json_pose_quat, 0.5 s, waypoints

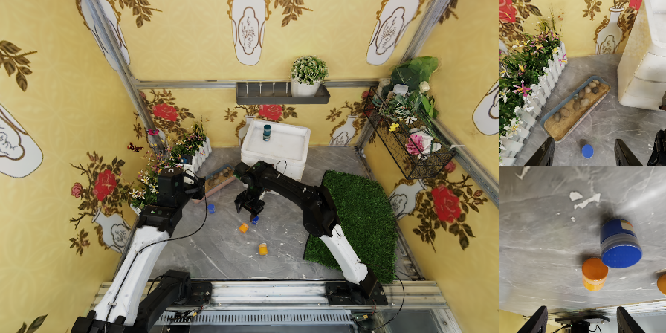R 278 86 79, -29 28 -92, -59 -80 -6, 62. L 321 258 278, 87 -12 -48, -14 -99 0, 51. Camera -129 59 875, 65 1 -76, 0 -100 -1
{"right": {"position": [0.278, 0.086, 0.079], "rotation": [0.089, -0.932, 0.300, 0.183], "gripper": 0.062}, "left": {"position": [0.321, 0.258, 0.278], "rotation": [0.036, 0.858, -0.062, 0.509], "gripper": 0.051}}

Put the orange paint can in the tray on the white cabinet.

{"right": {"position": [0.268, 0.075, 0.072], "rotation": [0.056, -0.928, 0.304, 0.205]}, "left": {"position": [0.315, 0.259, 0.280], "rotation": [0.037, 0.859, -0.062, 0.506], "gripper": 0.052}}
